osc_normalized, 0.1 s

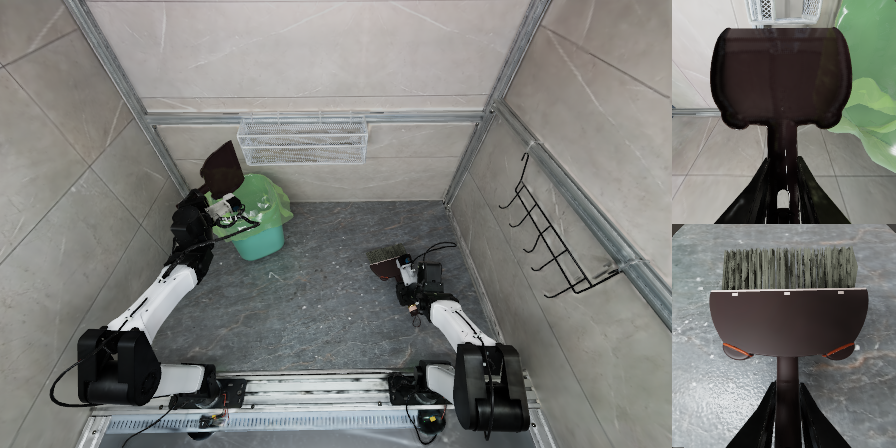R 297 -284 64, 60 18 -78, 29 -96 0, 22. L 449 349 351, 93 36 0, 0 -1 -100, 29. Camera -121 -51 902, 64 -1 -77, -1 -100 0

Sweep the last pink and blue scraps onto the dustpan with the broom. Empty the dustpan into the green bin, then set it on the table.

[0.000, 0.000, 0.000, 0.000, 0.000, 0.000, 1.00, -0.001, -0.001, -0.003, -0.003, 0.003, -0.003, 1.00]
